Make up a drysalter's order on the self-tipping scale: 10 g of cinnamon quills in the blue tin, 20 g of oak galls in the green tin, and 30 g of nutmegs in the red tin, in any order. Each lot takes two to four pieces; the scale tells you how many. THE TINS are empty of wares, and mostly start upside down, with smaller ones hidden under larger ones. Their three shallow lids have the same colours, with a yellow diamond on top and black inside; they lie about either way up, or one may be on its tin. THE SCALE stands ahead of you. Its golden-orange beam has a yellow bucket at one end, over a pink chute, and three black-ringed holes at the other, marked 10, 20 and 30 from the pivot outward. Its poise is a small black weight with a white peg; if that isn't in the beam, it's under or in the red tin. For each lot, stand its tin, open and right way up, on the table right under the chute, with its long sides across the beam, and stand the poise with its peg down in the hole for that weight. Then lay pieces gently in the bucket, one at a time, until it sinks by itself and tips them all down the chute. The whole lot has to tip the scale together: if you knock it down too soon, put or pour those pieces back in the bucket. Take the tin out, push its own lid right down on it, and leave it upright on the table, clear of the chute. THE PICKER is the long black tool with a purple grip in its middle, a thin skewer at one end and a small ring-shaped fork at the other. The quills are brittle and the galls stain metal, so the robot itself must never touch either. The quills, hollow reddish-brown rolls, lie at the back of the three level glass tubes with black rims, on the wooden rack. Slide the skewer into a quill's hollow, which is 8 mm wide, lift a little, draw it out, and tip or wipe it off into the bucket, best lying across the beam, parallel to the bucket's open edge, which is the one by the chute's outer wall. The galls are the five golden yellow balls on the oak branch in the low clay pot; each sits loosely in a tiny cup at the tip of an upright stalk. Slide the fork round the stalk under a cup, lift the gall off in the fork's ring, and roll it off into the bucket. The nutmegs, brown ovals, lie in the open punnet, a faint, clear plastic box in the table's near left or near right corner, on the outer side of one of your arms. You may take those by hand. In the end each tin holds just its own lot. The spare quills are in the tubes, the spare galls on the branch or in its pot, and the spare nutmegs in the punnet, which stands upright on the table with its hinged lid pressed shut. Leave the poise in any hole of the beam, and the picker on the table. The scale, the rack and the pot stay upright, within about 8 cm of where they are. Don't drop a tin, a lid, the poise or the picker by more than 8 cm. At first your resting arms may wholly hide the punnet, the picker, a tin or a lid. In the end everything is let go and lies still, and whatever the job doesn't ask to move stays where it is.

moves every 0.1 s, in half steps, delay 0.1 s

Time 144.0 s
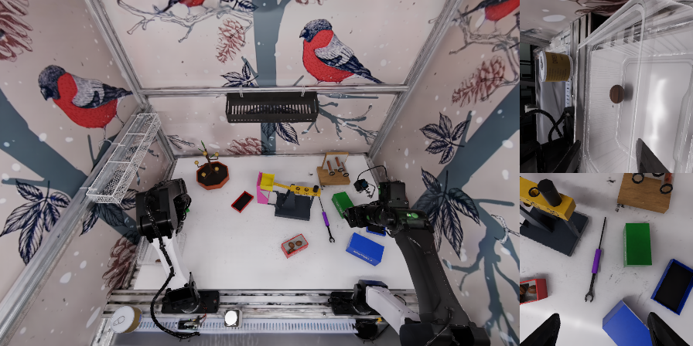C550 R581673345486582555597500525076 L400708327469562428495575566045

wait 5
L500498502
L501494508502502502500
L502490512503504505500
L504488517503506505500
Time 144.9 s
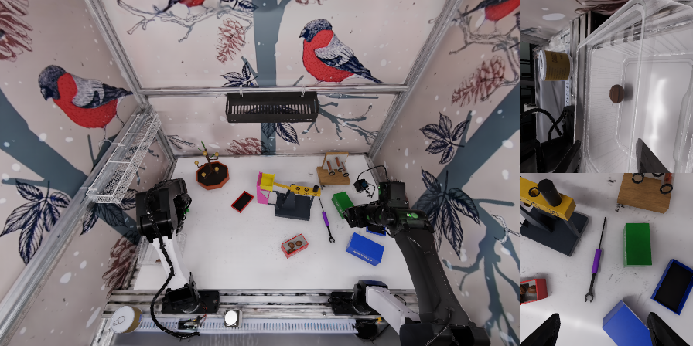C550 R581673345486582555597500525076 L401708328469562428495574567045

L500486514503506507500
L497488510503504505500
L493490505
L492490501
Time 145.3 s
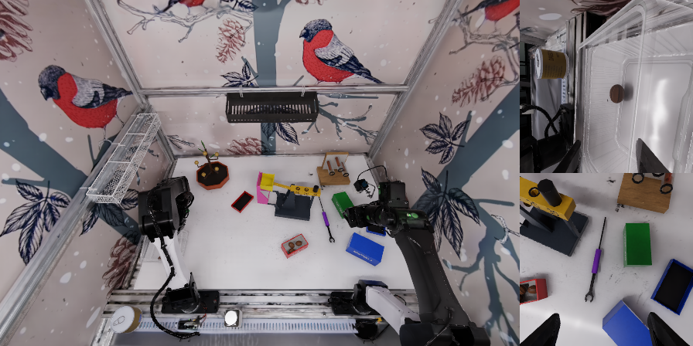C550 R581673345486582555597500525076 L402707330467564430495573569045

L490490501
L490490501
L490490501
L492490499
L492490499
L492492497
L492492499
L494492499
L494492499
L494492497
